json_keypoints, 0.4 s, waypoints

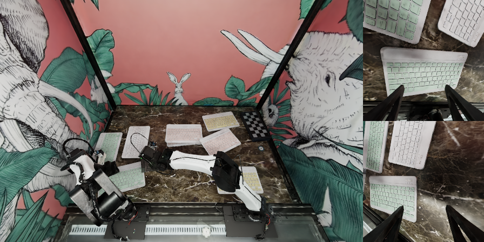R 218 221 67, 29 42 -86, 28 -90 -35, 80. L 165 423 74, 21 -17 -96, 35 -91 23, 78. Camera -132 60 869, 64 -1 -77, 0 -100 1
{"right": {"points": [183.4, 170.8, 169.8, 204.6, 266.3, 84.2, 232.3, 176.6, 49.5]}, "left": {"points": [140.3, 443.3, 189.9, 182.6, 378.5, 85.9, 148.3, 467.8, 62.8]}}

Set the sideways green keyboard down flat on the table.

{"right": {"points": [161.9, 212.2, 164.8, 195.1, 309.2, 84.9, 219.2, 219.2, 48.3]}, "left": {"points": [128.5, 480.4, 178.8, 167.7, 413.0, 75.3, 142.0, 504.3, 52.2]}}
